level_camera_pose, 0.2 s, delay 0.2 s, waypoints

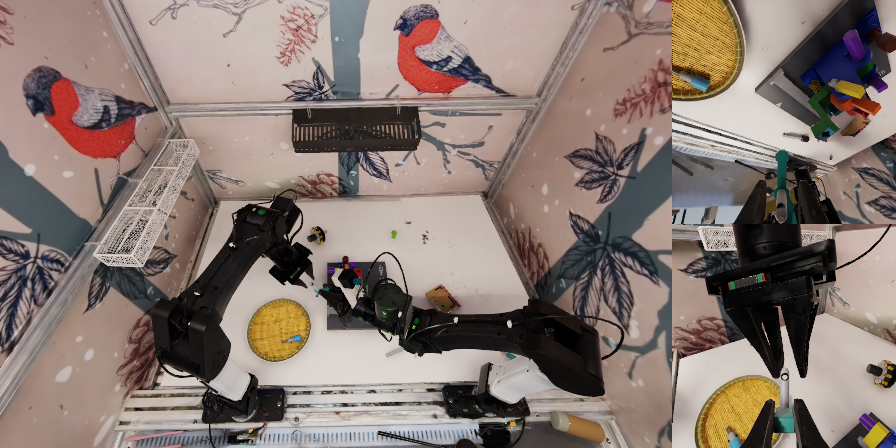R -35 661 332, -86 15 49, 50 4 86, 11. L -84 669 366, 42 91 -9, 65 -23 73, 22. Camera 883, -1 77 64, 100 1 0
R491665333414515549550504586011 L479667341542591491565477573022

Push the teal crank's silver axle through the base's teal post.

R491665333414515549550504586000 L479667341541591491565478573021
